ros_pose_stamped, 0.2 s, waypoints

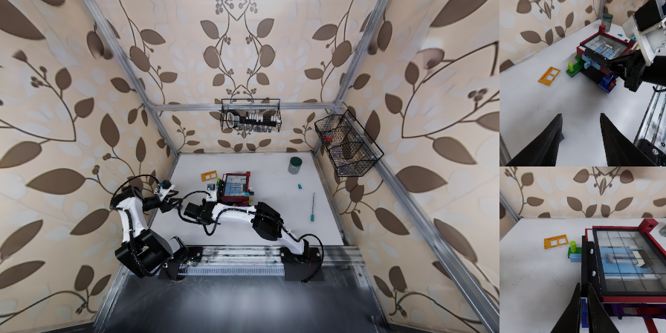R 263 134 162, 89 -4 -45, -4 -100 2, 8. L 223 315 223, 56 -61 -56, -74 -67 0, 51. Camera -140 -64 896, 64 2 -77, 1 -100 -2
right_pose: {position: {x: 0.2635, y: 0.1345, z: 0.1617}, orientation: {x: 0.852, y: -0.014, z: 0.523, w: 0.018}}
right_gripper: {position: 0.0083}
left_pose: {position: {x: 0.2228, y: 0.3151, z: 0.2235}, orientation: {x: 0.808, y: -0.358, z: 0.429, w: 0.188}}
left_gripper: {position: 0.0511}

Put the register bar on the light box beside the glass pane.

right_pose: {position: {x: 0.2678, y: 0.1352, z: 0.1604}, orientation: {x: 0.877, y: -0.014, z: 0.480, w: 0.004}}
right_gripper: {position: 0.0000}
left_pose: {position: {x: 0.2228, y: 0.3146, z: 0.2237}, orientation: {x: 0.809, y: -0.355, z: 0.430, w: 0.185}}
left_gripper: {position: 0.0516}
